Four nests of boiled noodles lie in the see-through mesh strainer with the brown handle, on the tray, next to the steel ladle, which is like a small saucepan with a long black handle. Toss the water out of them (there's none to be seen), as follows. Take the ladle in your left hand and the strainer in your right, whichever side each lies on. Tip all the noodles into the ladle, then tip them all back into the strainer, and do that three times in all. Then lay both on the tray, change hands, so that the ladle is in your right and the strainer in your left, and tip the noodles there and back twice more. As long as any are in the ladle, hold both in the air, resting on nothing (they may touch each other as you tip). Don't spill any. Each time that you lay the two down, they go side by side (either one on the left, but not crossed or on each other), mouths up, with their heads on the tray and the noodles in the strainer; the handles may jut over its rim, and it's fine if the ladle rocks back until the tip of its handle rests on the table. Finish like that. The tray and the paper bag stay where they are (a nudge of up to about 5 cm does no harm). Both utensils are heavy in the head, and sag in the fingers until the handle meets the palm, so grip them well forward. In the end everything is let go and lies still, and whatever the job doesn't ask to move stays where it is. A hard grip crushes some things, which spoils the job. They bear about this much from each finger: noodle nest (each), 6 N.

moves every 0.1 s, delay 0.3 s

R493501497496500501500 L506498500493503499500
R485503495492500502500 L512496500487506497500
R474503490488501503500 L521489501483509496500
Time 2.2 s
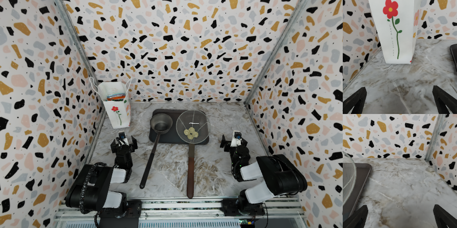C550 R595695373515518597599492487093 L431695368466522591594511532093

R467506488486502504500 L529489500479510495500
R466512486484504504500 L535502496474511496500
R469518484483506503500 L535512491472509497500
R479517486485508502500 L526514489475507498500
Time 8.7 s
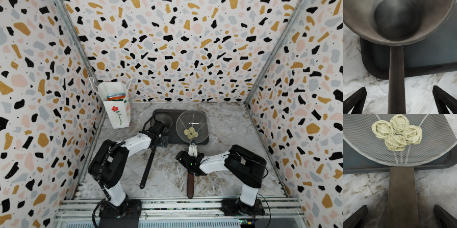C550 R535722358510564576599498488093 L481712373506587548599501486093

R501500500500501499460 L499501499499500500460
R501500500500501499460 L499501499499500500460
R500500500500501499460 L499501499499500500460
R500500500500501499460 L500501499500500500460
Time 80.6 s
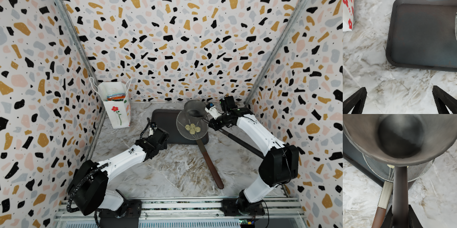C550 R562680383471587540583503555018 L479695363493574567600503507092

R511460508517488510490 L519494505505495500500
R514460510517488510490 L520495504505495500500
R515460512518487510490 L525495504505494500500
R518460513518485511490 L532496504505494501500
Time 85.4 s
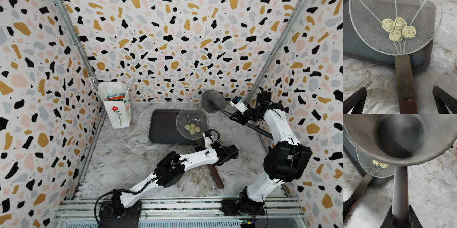C550 R589670389451574546569500572018 L550706362480565574597504523092

L504513511502496494500
L505523515502494493500
L505532515502494493500
L502535515501494495500
L500535512501495497500
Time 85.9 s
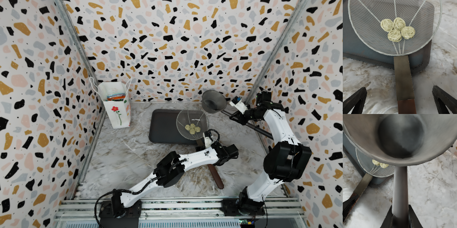C550 R589670389452574546569500572018 L551706363481564574597501524092

L499532508501496498500
L499530505500497498500
L499529505500497499500
L498525505
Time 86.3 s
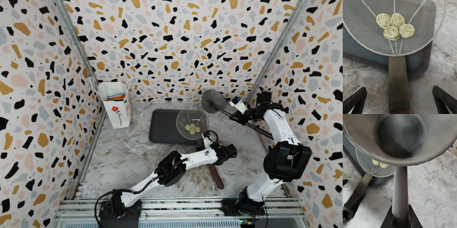C550 R589670389452574546569500572018 L552712366482564575596495527092

L498525504
L497524504
L496525504
L496527504
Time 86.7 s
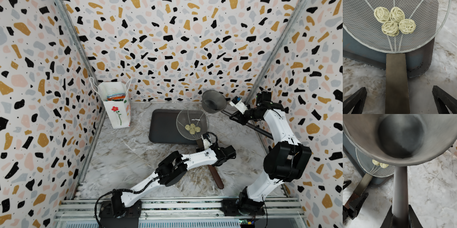C550 R589670389452574546569500572018 L552716366482564575596494528092

L495526503
L495523503
L495520503
L496517504
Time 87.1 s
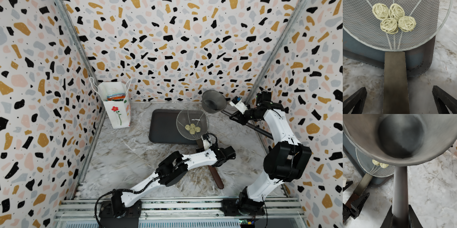C550 R589670389452574546569500572018 L553718366483564575596493528092

L496517504
L495517504
L496517503
L496515503
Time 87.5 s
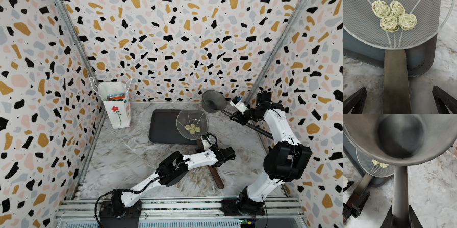C550 R589670389452574546569500572018 L553719366483564575596493528092

L497508502
hold
L501498501
L501498501
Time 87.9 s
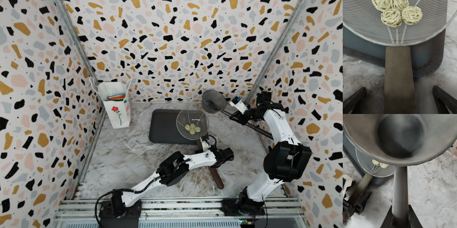C550 R589670389452574546569500572018 L551723367480564574595495530093

L501498500
L501498500
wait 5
L501498500500500499460
L501499500500500499460
L501499500500500499460
L501499500500500500460
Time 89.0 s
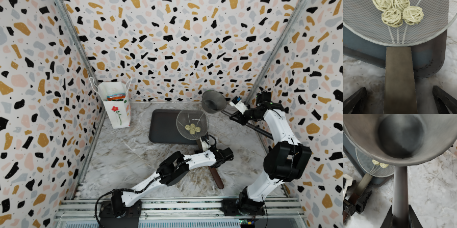C550 R589670389452574546569500572018 L551724367480564574595495530093

L501499499500500500460
L500499499500500500464
L500499499500500500464
L500499499500500500464
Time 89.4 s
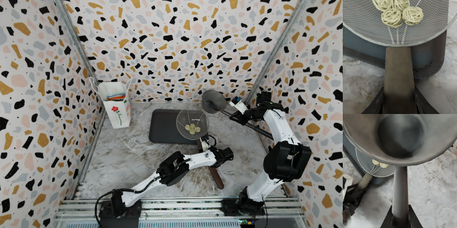C550 R589670389452574546569500572018 L551724367480564575595494530037

L497494499
L495489499
L490482499
L486474499
L485470500
L487466502
L492467504
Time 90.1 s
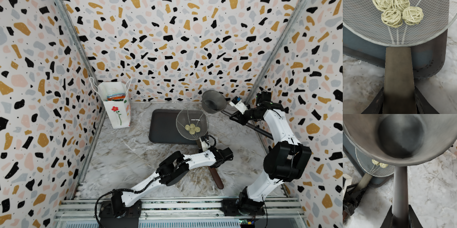C550 R589670389452574546569500572018 L551724367480564575595494530037

L495469505504500498490
L498470505505500498490
L499470505505500498490
L500470506505500498490
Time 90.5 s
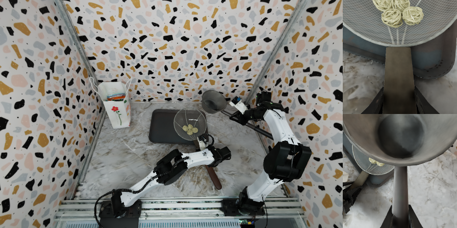C550 R589670389452574546569500572018 L547722365479567571595497531037

L500471506505500498490
L500472506506500498490
L500475505506500499490
L500483505505500500490
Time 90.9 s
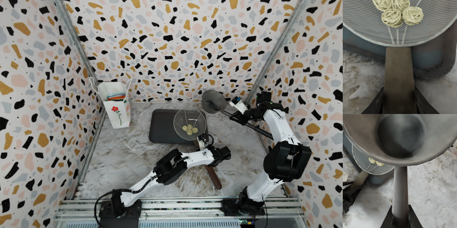C550 R589670389452574546569500572018 L547722365479567571595497531037

L499493504504500501490
L498500503503500502490
L499501502503500502490
L499501502
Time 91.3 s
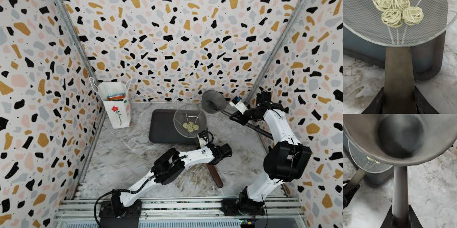C550 R589670389452574546569500572018 L547715366482567572595493530037

L500501502
L501502501
L501503500
L500503499
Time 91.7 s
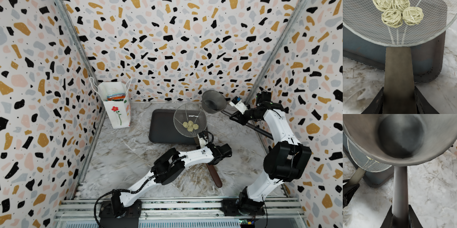C550 R589670389452574546569500572018 L547714367481564574595494530037

L500503499
L500503499
L500503499
L500503499
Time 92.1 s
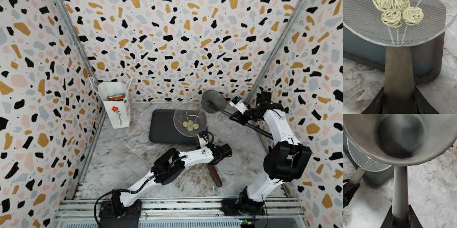C550 R589670389452574546569500572018 L547714367481564575595494530037

R500500503 L486498499497505501490
R500501507500499499490 L472494499495510502490
R500500508 L468488500495512502490
R500498511500499498490 L475474509496513496490
R499493513502499497490 L483469513497514492490
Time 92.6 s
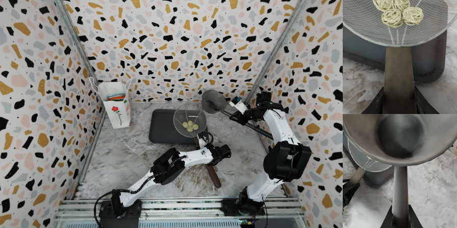C550 R589671389451575546569501572018 L543717366480564574596498528037

R498491514502499496490 L481473511495515492490
R497491509502499497490 L491483507495513493490
R497494508501499497490 L492486508495513493490
R497496507 L490486508495515494490
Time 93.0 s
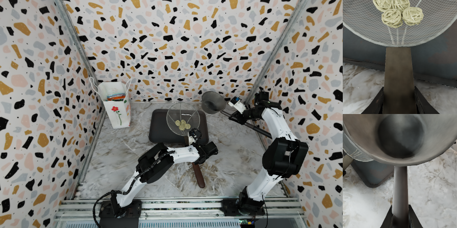C550 R590674391452576544569503572018 L529713367481565573598505520037

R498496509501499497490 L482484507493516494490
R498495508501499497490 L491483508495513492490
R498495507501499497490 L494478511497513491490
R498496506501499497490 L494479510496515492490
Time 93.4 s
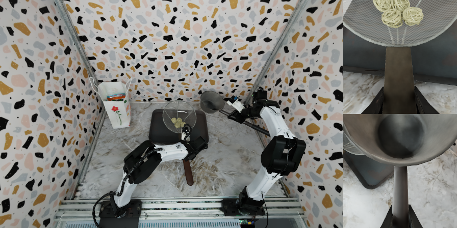C550 R589674394453577543568501573018 L519709369486568572599509511037

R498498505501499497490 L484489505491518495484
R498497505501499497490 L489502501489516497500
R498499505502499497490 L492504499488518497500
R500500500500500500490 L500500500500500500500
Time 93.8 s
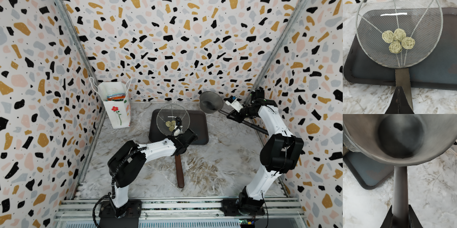C550 R588676396453578542568501574018 L507698374492567574600508504000

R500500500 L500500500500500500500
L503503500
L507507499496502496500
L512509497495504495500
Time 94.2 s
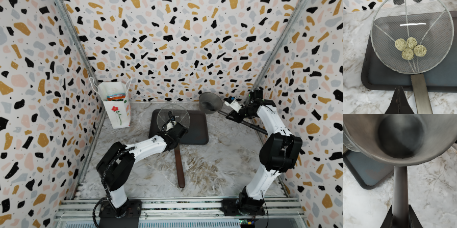C550 R588678396454579541568501574018 L498693377490566575599512502000

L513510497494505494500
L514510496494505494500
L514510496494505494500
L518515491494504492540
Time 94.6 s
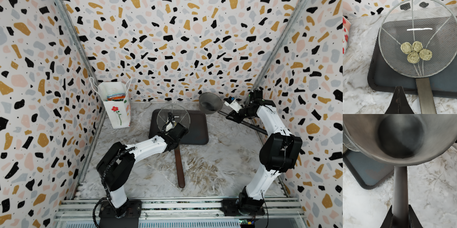C550 R588678396454579541568501574018 L497691378486563576599515506000

L522520486493503490540
L527526478493502489540
L530531473493502490540
L524532476493502492540
L520532478493501493526
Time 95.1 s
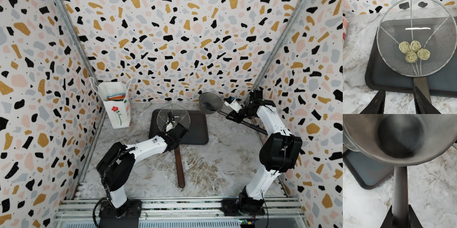C550 R588678396454579541568501574018 L498692377488564576599511506043

L517531481493500494511
L517530481494500495500
L516530481494500496500
L514529482494500497500
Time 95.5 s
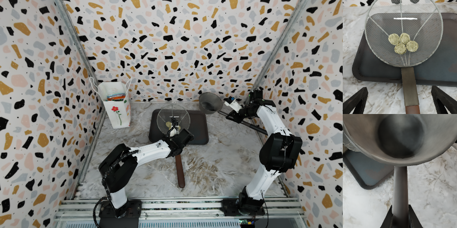C550 R588678396454579541568501574018 L505695371493565575600505505089

L510526486494500497500
L507524487495500498500
L506524487495500499500
L507524487495500499500
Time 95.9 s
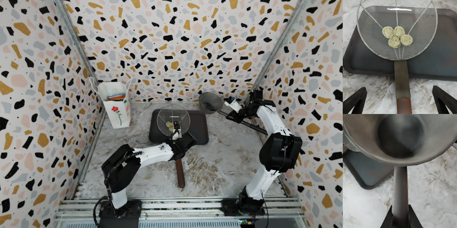C550 R588678396454579541568501574018 L509698367496567574600500506092

L508524487495500499500
L505523489495500500500
L503522491495500500500
L501521493495501501500
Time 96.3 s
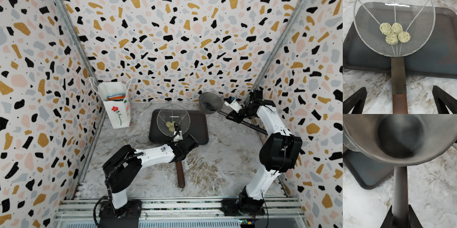C550 R588678396454579541568501574018 L511699365497567574600497507092

L501520493495501501500
L501521493495501502500
L501520493495501502500
L501518494495501502500
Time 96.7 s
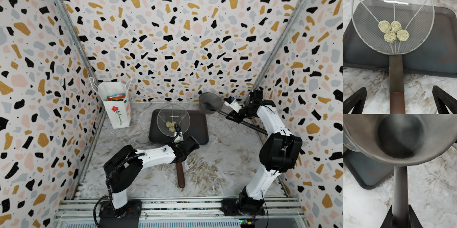C550 R588678396454579541568501574018 L512699364497567574600496508092

L501512495496502501500
L502506497497502499500
L502503497
L502501499
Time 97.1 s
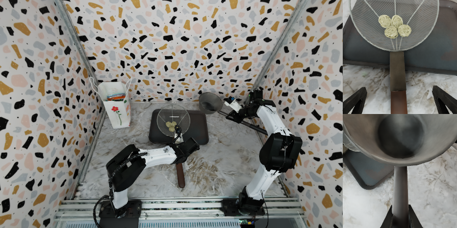C550 R588678396454579541568501574018 L512703363496568573600498508092

L502499500
L501498501
L501498501
L500498501
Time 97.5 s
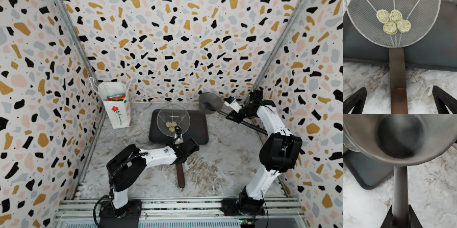C550 R588678396454579541567501574018 L512705362497571571600498507092

L500498500
L500498500
L500498500
L499498500
L499498501
L498507507503498502500
L497515513505497503500
L495525517507497505500
L492532518507496506500
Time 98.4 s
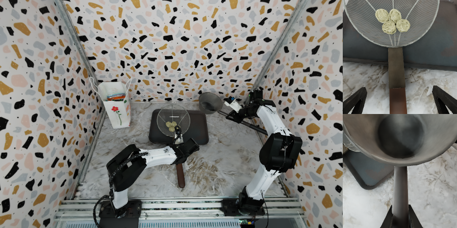C550 R588678396454579541567501574018 L512705362498571571600497506092

L491528517506496506500
L494520516506496504500
L496514513506497502500
L496514510505497502500
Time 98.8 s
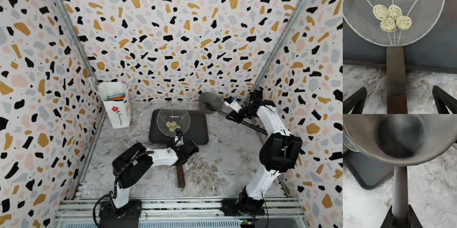C550 R588678396454579541567501574018 L512713365495568573600500507092

L494515508504497503500
L494512508503497503500
L493511507503497503500
L493510506502497503500
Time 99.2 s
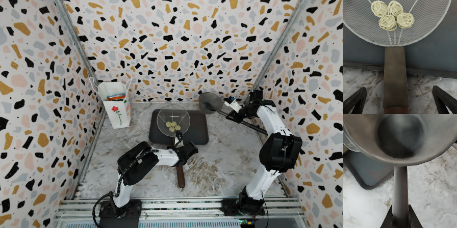C550 R588678396454579541567501574018 L512717367494566575600500508092

L493512505502498503500
L492514505502498504500
L492513505501498504500
L492510505501497504500
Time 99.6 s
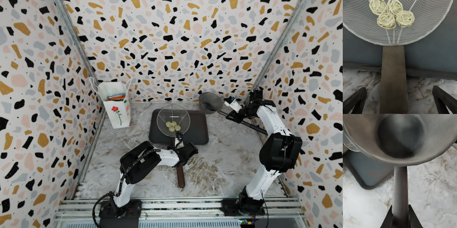C550 R588678396454579541567501574018 L513719368494565576600499509092

L493506505501497503500
L493504504502497503500
L494504504502497503500
L494504504502497503500
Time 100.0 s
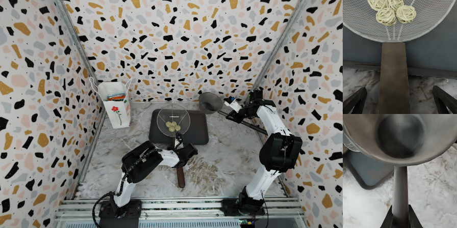C550 R588678396454579541567501574018 L512722368494565576600500509092

L494504504501498502500
L496501503
L499498503
hold
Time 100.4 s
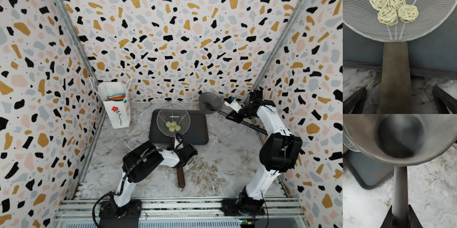C550 R588678396454579541567501574018 L511723368491564576600502510092

hold
hold
L501500500500500500460
L501500500500500500460
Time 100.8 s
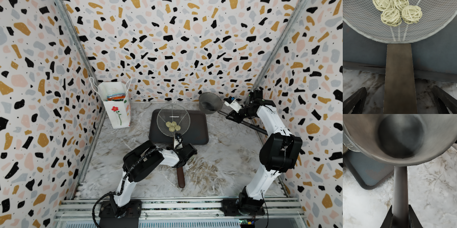C550 R588678396454579541567501574018 L510723369490564576599502511092

L501500500500500500460
L501500500500500500460
L501500500500500500460
L501500500500500500464
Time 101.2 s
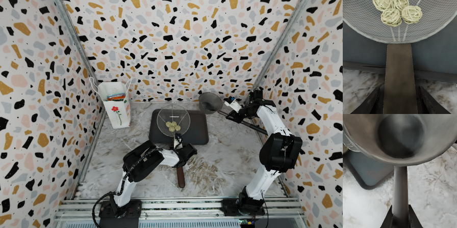C550 R588678396454579541567501574018 L510723369490564576599502511048

L501500500500500500464
L501500500500500500464
L498495500
L495490500
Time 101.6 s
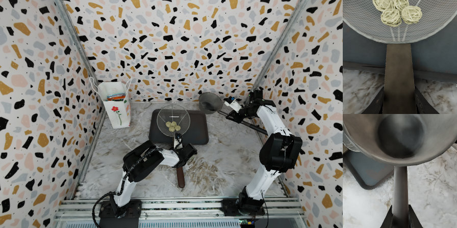C550 R588678396454579541567501574018 L510723369490564577599502511037

L491482499
L487475499
L485471499
L485467501
L491470503503500497490
L497472504505500496490
L500475505505500496490
L501476505506500495490
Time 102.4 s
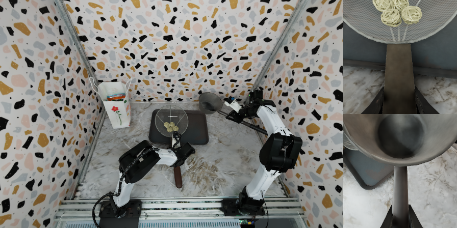C550 R588678396454579541567501574018 L506722367488566574599506510037

L502475506506499495490
L502475506506499495490
L503476507506499494490
L502481506505499496490
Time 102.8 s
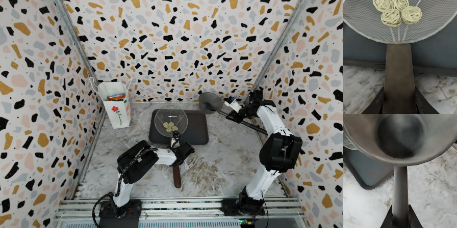C550 R588678396454579541567501574018 L505721367488567573599508510037

L501489505504499497490
L500496503
L499500502
hold
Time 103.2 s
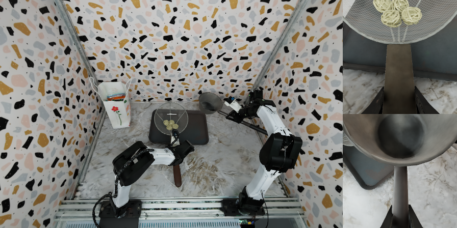C550 R588678396454579541567501574018 L506715368491565575599503510037

L500499502
L500499502
hold
hold
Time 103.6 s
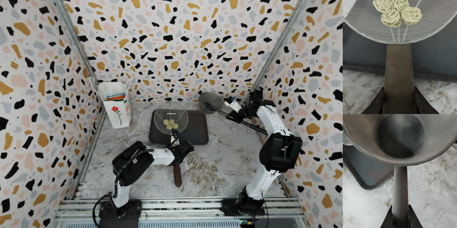C550 R588678396454579541567501574018 L506715368491565576599502510037

hold
hold
hold
hold
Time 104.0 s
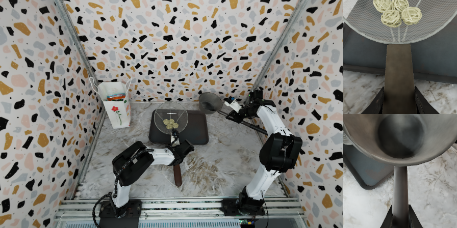C550 R588678396454579541567501574018 L506714368491564576599502510037

hold
R494499503499500499490 L492497501498505502490
R488497506499499498490 L484493503496511503490
R479496510499499497490 L476487507493515503490
R473494514499499496490 L478481510492519502490
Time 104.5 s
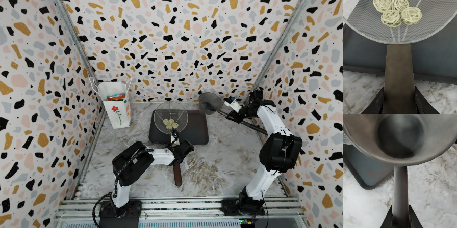C550 R588678396454579541567501574018 L506714369490564576599502510037

R476497517499501495490 L485476513492522500490
R482503518498502495490 L488477512491525501490
R494513516496504494490 L488479508490525501490
R503520513495504494490 L486480506489525502490
